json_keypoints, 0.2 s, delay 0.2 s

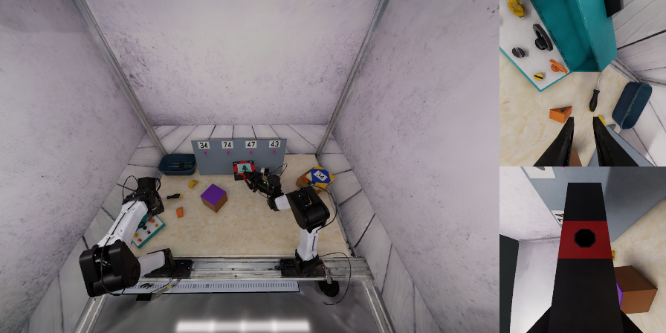R 410 -44 185, 60 80 -2, -10 5 -99, 30. L 259 408 136, 36 32 -88, 79 40 47, 25. Camera -142 -67 893, 66 0 -75, 0 -100 0
{"right": {"points": [337.8, -139.1, 188.2, 412.8, -44.8, 210.2, 407.8, -42.3, 160.6]}, "left": {"points": [215.6, 370.0, 241.1, 276.2, 417.0, 146.1, 241.1, 399.1, 125.3]}}

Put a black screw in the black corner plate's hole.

{"right": {"points": [337.8, -139.1, 188.2, 411.3, -44.0, 195.4, 409.3, -43.1, 175.5]}, "left": {"points": [161.4, 446.2, 225.5, 181.9, 471.3, 107.9, 153.0, 438.8, 104.0]}}
